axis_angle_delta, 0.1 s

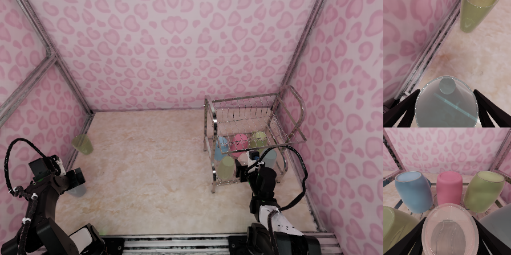R 310 -303 118, 95 12 -28, 13 -99 1, 74. L 235 457 99, 48 27 -83, 49 -87 0, 93. Camera -132 -77 875, 64 1 -76, -1 -100 -2

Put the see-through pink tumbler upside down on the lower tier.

right position: -0.1 -0.3 -0.4; rotation: -0.61 0.77 -0.16 1.0; gripper: 3.3
left position: -0.2 -0.2 -0.5; rotation: 0.23 -0.54 0.81 0.6; gripper: 9.4
